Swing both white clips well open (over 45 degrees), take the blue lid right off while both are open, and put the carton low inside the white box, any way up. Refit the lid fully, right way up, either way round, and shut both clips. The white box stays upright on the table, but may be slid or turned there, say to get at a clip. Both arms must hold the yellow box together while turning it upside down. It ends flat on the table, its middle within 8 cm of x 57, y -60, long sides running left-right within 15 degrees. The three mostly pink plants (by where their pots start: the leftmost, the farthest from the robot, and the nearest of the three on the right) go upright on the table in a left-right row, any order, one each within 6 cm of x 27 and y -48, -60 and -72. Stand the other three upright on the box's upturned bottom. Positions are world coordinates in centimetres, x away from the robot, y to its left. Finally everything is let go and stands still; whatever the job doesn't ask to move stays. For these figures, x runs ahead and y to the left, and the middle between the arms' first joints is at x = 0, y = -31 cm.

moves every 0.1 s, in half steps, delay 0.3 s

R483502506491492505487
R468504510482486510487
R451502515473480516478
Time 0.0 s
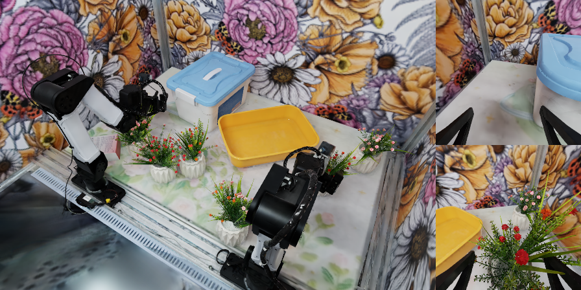C547 R589669390570521568570498429095 L439670484525520595597500475095

R442496524469474520484
R436502525462470525477
R435518519453470530484
R430530512445470533487
R426532510443470534495
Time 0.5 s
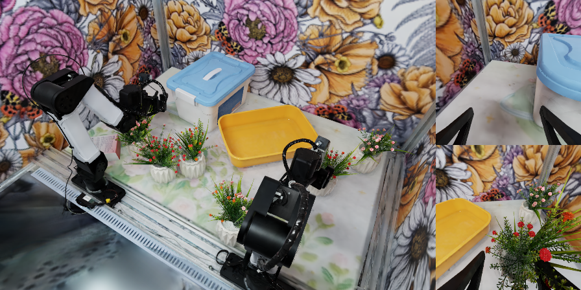C547 R582667393561534572577496437061 L439670484525520595597500475095

R421532505438470536500
R421534501434470539500
R422538495432472539500
R425540489432474539500
R432534480443478532500
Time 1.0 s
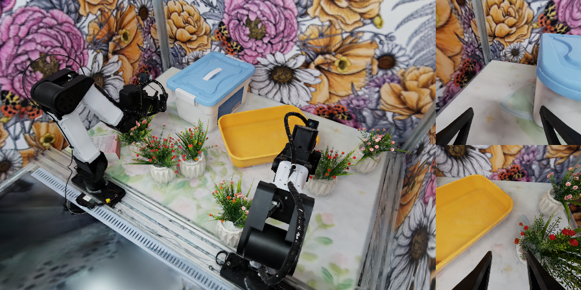C547 R570668399539564566588495453048 L439670484525520595597500475095

R443528478452482527500
R459520474467488520500
R475512480480492513500
R484506486489494507500
R489500494493494505500
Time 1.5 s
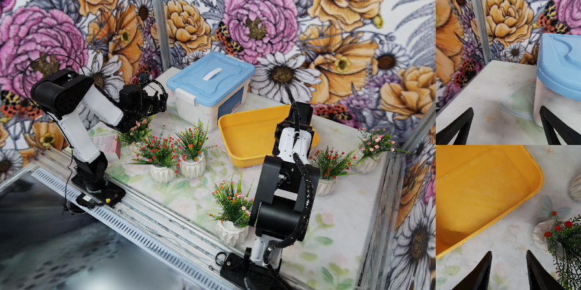C547 R560672399519587546593498465048 L439670484525520595597500475095

R490498499495496503500
R492496501
R494496501
R496498501
hold
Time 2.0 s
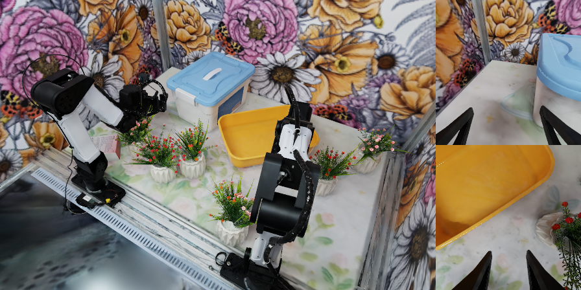C547 R559673397516589542594499466048 L439670484525520595597500475095

hold
hold
hold
hold
R526500504503508505500
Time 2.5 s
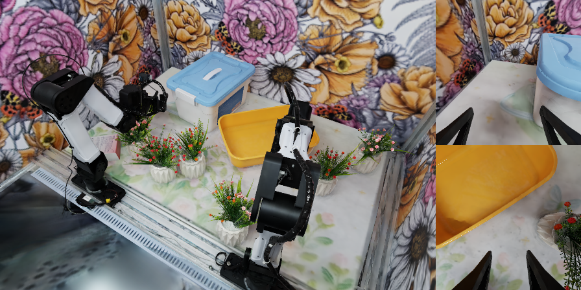C547 R558673397515590541594500467048 L439670484525520595597500475095

R552500505505514511500
R593500511508526517500
R628502510511534524500
R620512509513532524500
R598524506515524522500
R550544505512514516500
R519556507511506510500
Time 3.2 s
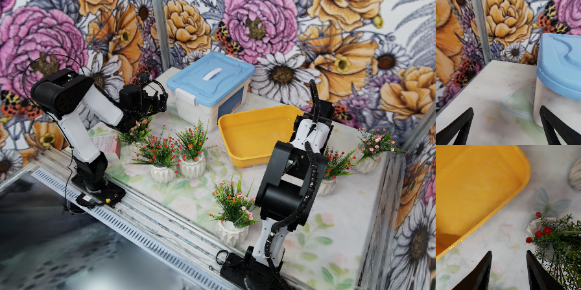C547 R577673399513590542587510452048 L439670484525520595597500475095

R503556507507502505500
R500556500505502505500
R504538501
R506522501
R506512499
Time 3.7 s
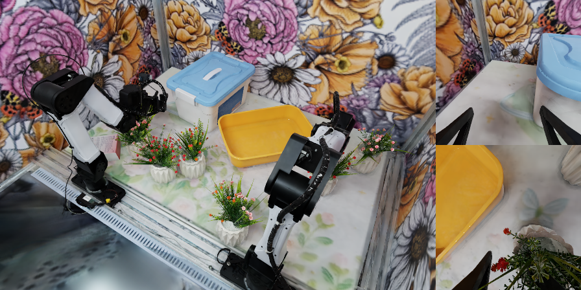C547 R582683399509589545584517449048 L439670484525520595597500475095

R505512497
R503514492
R501514490
R501514490
R503508494
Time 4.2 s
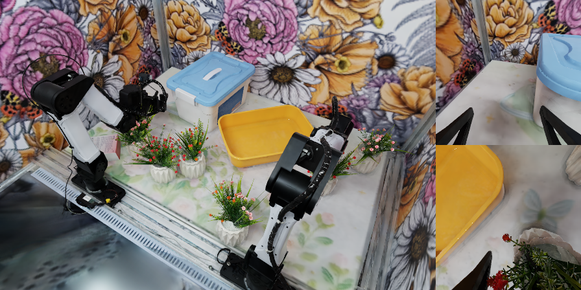C547 R582684401510588547584518449048 L439670484525520595597500475095

hold
hold
hold
hold
hold
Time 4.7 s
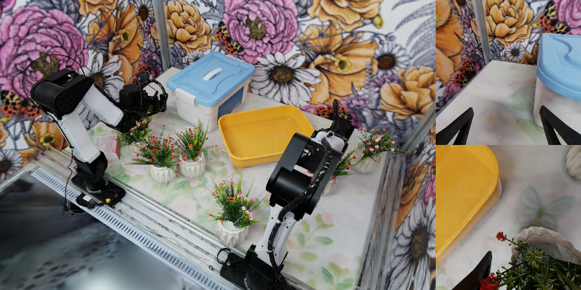C547 R582685400509588547583519448048 L439670484525520595597500475095

R500502498498500500460
R500500498498500500460
R500500498500500500471
R498500498498500498488
R498500500498500500488
R498500500498500500488
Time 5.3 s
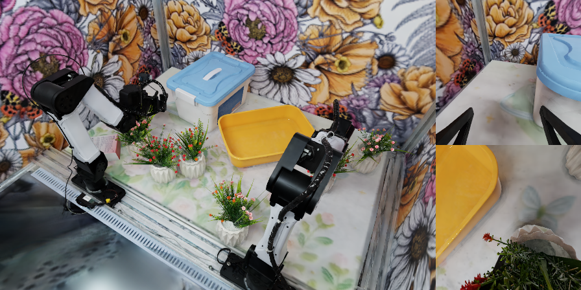C547 R583685399509588547583519448013 L439670484525520595597500475095

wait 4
R500478498
R502456500
R483436494500494498490
R465416493505488497490
R424424481509476495490
R390428476513464494490
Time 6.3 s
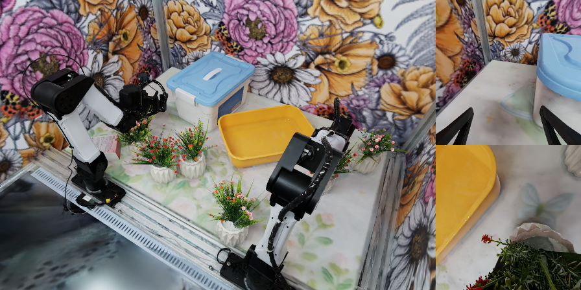C547 R582684398508590543582519446011 L439670484525520595597500475095

R367442471515456492490
R358462464511454495490
R360474462510454497490
R364476462510454499490
R366474465512456500490
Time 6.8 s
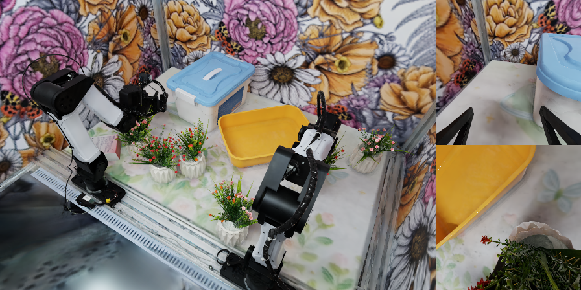C547 R562677391500590543591518462011 L439670484525520595597500475095

R366474465514456500490
R394498475514464500490
R426522483512476502490
R466534499510488501490
R488532514514496500490
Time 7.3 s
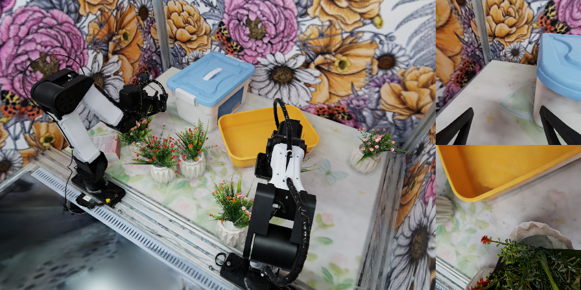C547 R533678381486590541598518493011 L439670484525520595597500475095

R498512528520498499490
R499504534520498499490
R497500524516498500490
R495498518512498500490
R494498513508498501490
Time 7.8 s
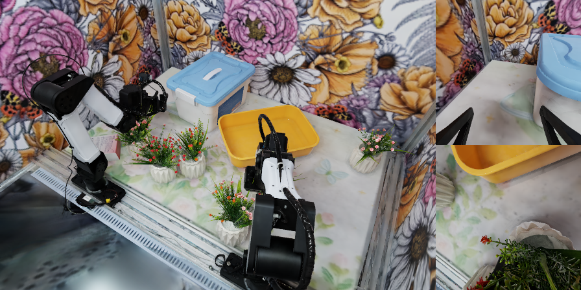C547 R531685379485590541598518495011 L439670484525520595597500475095

R494498511508498501490
R494498511508498501490
R495498509508498501490
R495498509506498501490
R495498505
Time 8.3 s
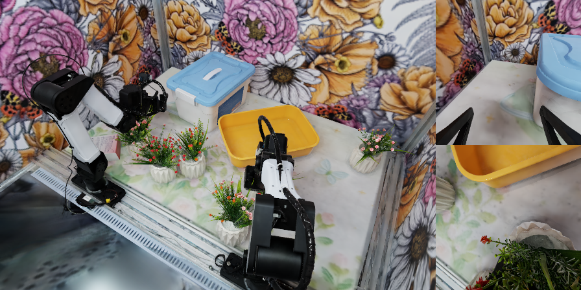C547 R531685380486589543598518495011 L439670484525520595597500475095

R495498503
R496498501
R496498501
R500500500502498502526
R502500500502498502526
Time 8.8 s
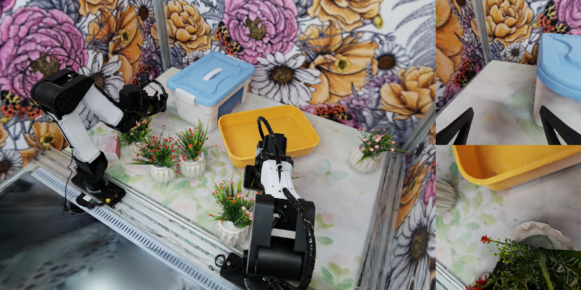C547 R531685381486588545598518495011 L439670484525520595597500475095

R502478498500500502520
R504456499
R514432502498504498500
R525412510499506496500
R565430523497520493505
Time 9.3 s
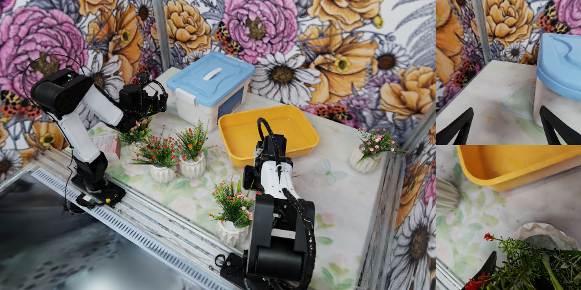C547 R529685381484588545598520497036 L439670484525520595597500475095

R602458535491532491505
R631490543486540488507
R643500549484542486500
R648492553490540484506
R651482558495538481500
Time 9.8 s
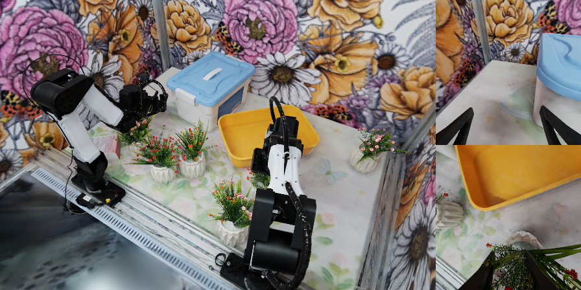C547 R541673390491587548597519485042 L439670484525520595597500475095

R653480562499536480500
R654482564499536480500
R655484562501534478500
R655484560501534478500
R640484550503530478500
